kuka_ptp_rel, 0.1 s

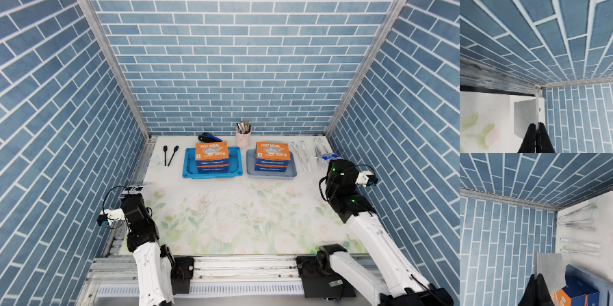R joints 7 49 42 -11 36 87, 308 -370 287, 82 -50 -27, -35 -8 -93, 1. L joints 27 32 15 -1 -14 -78, 226 467 183, 71 64 -30, 40 -2 92, 1. Camera -131 69 876, 64 -1 -76, -1 -100 1

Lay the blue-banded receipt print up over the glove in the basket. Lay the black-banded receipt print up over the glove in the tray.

R: PTP_REL {A1 1.71, A2 1.08, A3 1.55, A4 -0.33, A5 -0.56, A6 -0.33}
R: GRIP(0.0)
L: GRIP(0.0)
